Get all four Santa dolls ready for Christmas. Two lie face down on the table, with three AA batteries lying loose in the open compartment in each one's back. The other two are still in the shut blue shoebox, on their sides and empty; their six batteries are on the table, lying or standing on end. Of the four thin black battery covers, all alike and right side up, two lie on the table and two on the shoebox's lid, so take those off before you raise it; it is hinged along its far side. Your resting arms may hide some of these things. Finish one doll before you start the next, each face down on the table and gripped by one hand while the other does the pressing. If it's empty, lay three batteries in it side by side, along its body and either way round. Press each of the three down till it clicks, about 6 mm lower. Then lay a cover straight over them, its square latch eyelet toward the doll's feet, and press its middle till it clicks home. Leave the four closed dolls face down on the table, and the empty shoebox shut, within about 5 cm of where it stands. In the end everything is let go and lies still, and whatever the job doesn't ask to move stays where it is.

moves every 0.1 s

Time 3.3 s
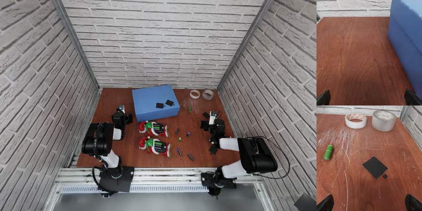C552 R601703375510546588599491493094 L441705386489545589599505509094

R489499497497496498460 L503498495497498497500
R477499494495492496460 L505497490494495493500
R465497490492487494460 L506493484490492489500
R459494488491484492460 L507490481488489487500
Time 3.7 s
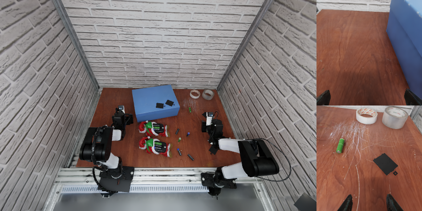C552 R594704373503551586599488503036 L443704382490551586599499512094

R470494491492488493460 L504493485489490489500
R469495491491488492474 L504498482487489488500
R467497489490487491491 L504503478484488488500
R471497490491489492500 L504500480487489489500
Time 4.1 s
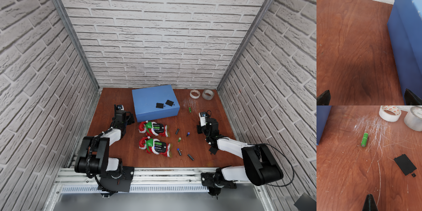C552 R582703369493558581597483520000 L445702378490561578597489521094

R471495489491488492500 L504495481487488489500
R470495487490488491500 L504496478486487488500
R473494488492489492500 L504496481488489490500
R471491486492488492500 L505495479487488489500
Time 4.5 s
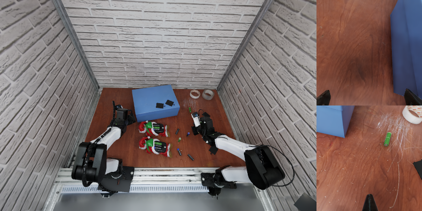C552 R571703366486566574591480535000 L448701373491571570593481531094

R472491483491487491500 L505495477486487488500
R475491485492489492500 L505494481488489490500
R474489482492488492500 L506492480488489489500
R474489478491487491500 L508493477487488488500
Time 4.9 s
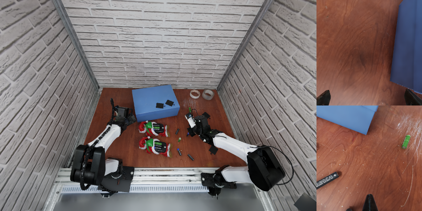C552 R561701361481573566584477550000 L449700368492580560587477543094

R478489480493488492500 L508493479488490489500
R477486478493487492500 L509492478488490488500
R477487474492486492500 L510492476487489487500
R478487476492487493500 L510492479489491488500
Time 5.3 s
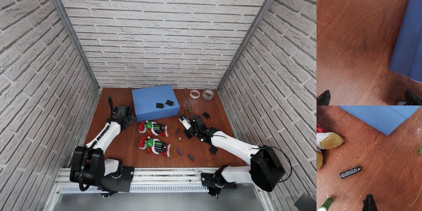C552 R552698354477579557574476563000 L452698362495587550579473554094

R477486474492486493500 L510491478488490487500
R476487471491485492500 L510491476487489486500
R478489473491487493500 L509491479488490488500
R477490472490486492500 L510491477487490488500
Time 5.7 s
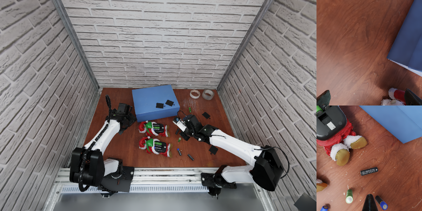C552 R544693348473583549563476574000 L455696358502591541571470564094

R477493470489485491500 L510492475486489487500
R480494472490486492500 L509493477487490488500
R478492470490485492500 L510492476486490487500
R478491468489484491500 L510492474485489487500
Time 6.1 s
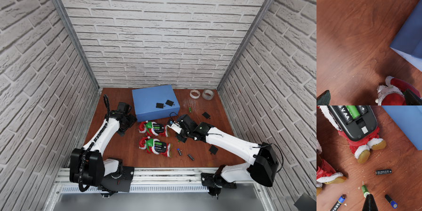C552 R536690340473588538550479584000 L458695352510595531561470573094

R480492471490486492500 L509492477487490488500
R479492469489485492500 L510492476486490488500
R479493467489484491500 L511492474485489487500
R481493470490485492500 L509491477486490488500
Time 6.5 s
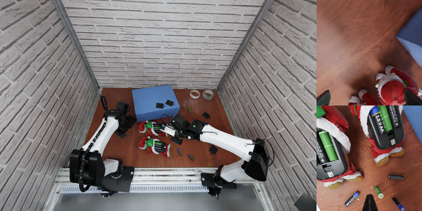C552 R526687333473592527535483592000 L460693347518596522551472581094

R479494469489485492500 L510491476485489487500
R478496468489484491500 L512490473484488486500
R482497473490487492500 L510491477486490488500
R482505475491488493500 L512490474485489487500
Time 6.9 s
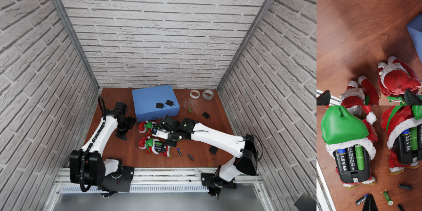C552 R517685326475595516520489597000 L463691342528595513540476589094

R483512478492490493500 L513488472483488485500
R484516484494492494500 L516487469481487483500
R487517488495495496500 L517486467480486482500
R495509493497497498500 L519487467481486481500
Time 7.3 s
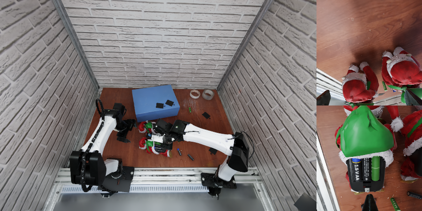C552 R513690322479597510513493599000 L467690336540591504526484595094

R497502496 L520488466481486482500
R498500496 L516492472484490486500
R499500496 L516499474485493489500
R500500496 L515503478488494491500
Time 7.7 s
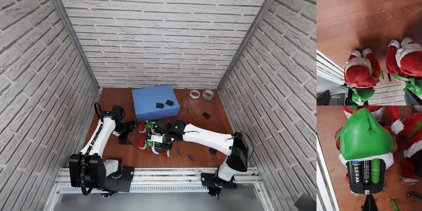C552 R512690322478597510513493599000 L471688331551586499516492598094

R500500496 L515505479489495493500
R500500497 L514504483491496494500
R501500498 L512501488493496495500
L510502491494497496500
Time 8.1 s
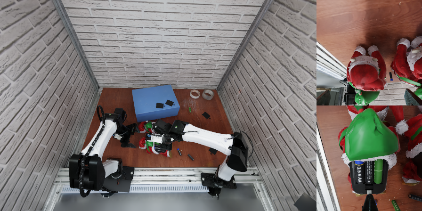C552 R512691321479597509512494599000 L474690328555584496513497599094

L509503491495498497500
L509505491496498497500
L508506491496498498500
L506503492496498498500
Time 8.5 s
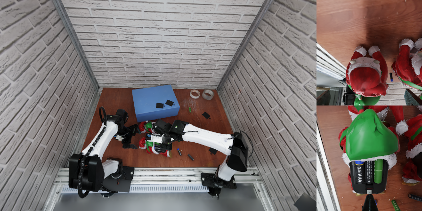C552 R512690321479597509512494599000 L476693327555583496512497599094

L505500493497499498500
L503499493497499498500
L503499492496499498500
L503499491496499498500
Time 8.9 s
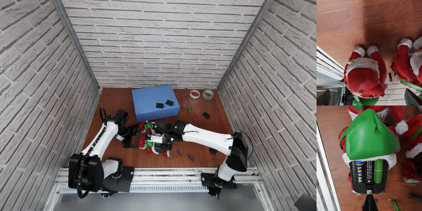C552 R512690321479597509512494599000 L476693328556583497512496599094

L503499491496499498500
L502499492496500499500
L501499493496500499500
L500499495497500500500
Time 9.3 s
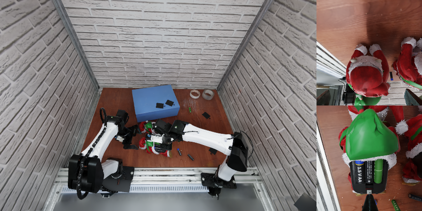C552 R512690321479597509512494599000 L477693326557582495511498599094

L500500497
hold
hold
hold
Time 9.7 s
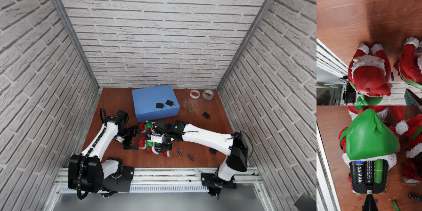C552 R512690321479597509512494599000 L477693326557582494511500599094

hold
L505507500
L509512500
L509513501
L508513504
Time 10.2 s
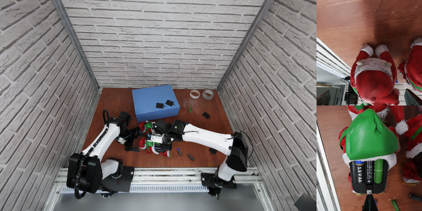C552 R512690321479597509512494599000 L479695324556582491513502599094

L507511507503498500500
L507511506
L506510506
L504508506
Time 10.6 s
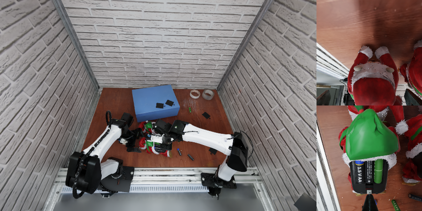C552 R512690321479597509512494599000 L482698324557582492512502599094

L504508506
L504509506
L505510505
L503508506
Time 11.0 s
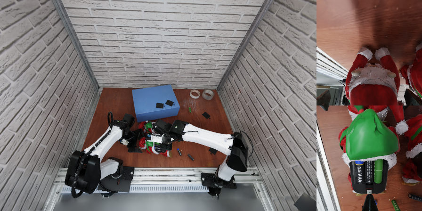C552 R512690321479597509512494599000 L483700324557582492512501599094

L501505506
L499503507502499501495
L499503505502500501495
L499503505502500502492
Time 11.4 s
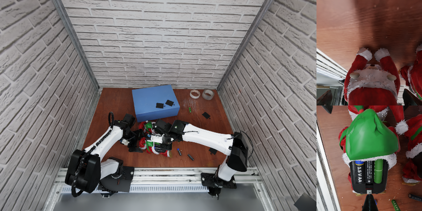C552 R512690321479597509512494599000 L484701324557582492512502599088

L499502505503500501492
L499502505503500501492
L499502503502500501492
L498502502501500501492
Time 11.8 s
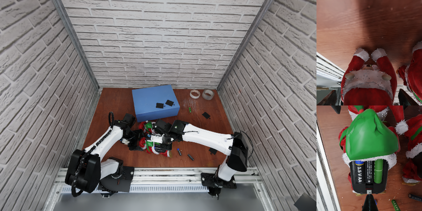C552 R512690321479597509512494599000 L484701325557582494512499599076

L499502500500500501492
L499501499500500501492
L499501499500500500492
L500500499500500500492
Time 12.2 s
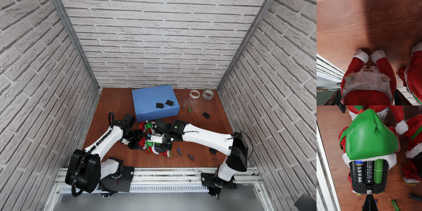C552 R512690321479597509512494599000 L483701325556583494511499599064

L500500499500500500492
L500499500500500500492
L500499500500500500492
L500499500500500500492
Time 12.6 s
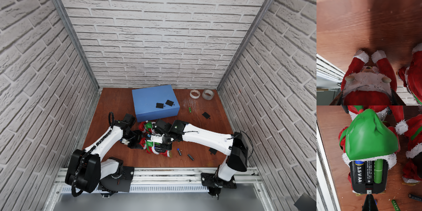C552 R512690321479597509512494599000 L483701325556583494511499599053

L500499500500500500492
L500499500500500500492
L500499500500500500492
L500499500500500500492
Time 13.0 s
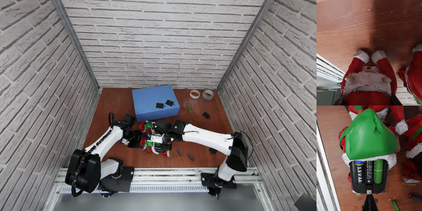C552 R512690321479597509512494599000 L483701325556583494511500599048

L500499500500500500495
L500499500500500500495
L500499500500500500506
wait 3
R495502498501500503514
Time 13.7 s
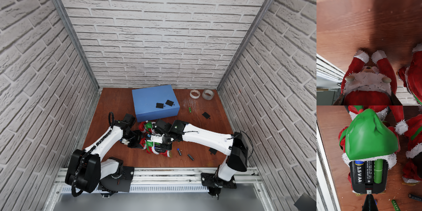C552 R512690321479597509512494599001 L483701325556583494511500599048

R489503496501500506507
R485504494501500510500
R482505492502500512500
R481503492502500514500
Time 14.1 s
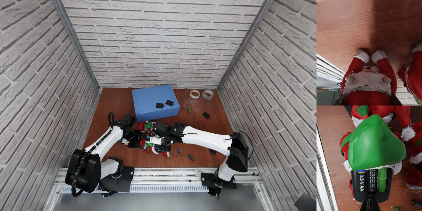C552 R510694320474596510512493599004 L483701325556583494511500599048

R479498493502500515500
R482499496501500513500
R486502498501500510500
R490501498500500507500
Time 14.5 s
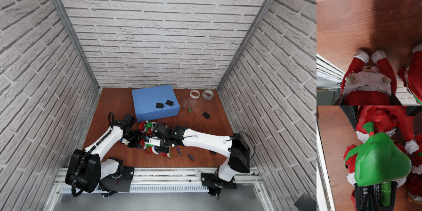C552 R506695320467594511512493599004 L483701325556583494511500599048

R493499497500500505500
R494501497500500504500
R495506497499500504500
R496509496499500503500
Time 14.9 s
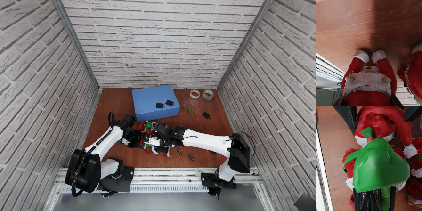C552 R505696320464593512513492599004 L483701325556583494511500599048

R496511496
R499512496499500501500
R501514495498500499500
R508527495497501495500
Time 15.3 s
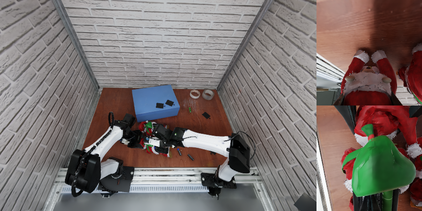C552 R505698320464593512513492599004 L483701325556583494511500599048

R513539495496501492500
R518551494495502489500
R523563493494502485500
R524558491493501485500
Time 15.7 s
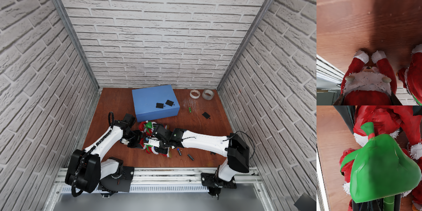C552 R504699320463592512513492599004 L483702325555584494511499599048

R525557490493501484500 L502499500
R525555489493501484500 L503498499
R517535489495500489500 L503498499
R509513490496499495500 L503498499
R505495491497499497500 L503498499
R503475493498499500500 L503498499
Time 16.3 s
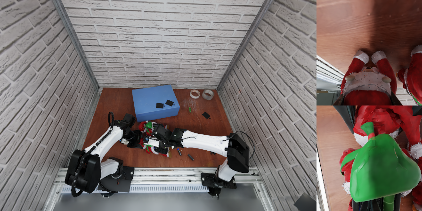C552 R504699320464593512513493599004 L482701325555584494511499599048

R502471494 L503499500
R501471495 L502499500
R503480499
R504489504500500502500
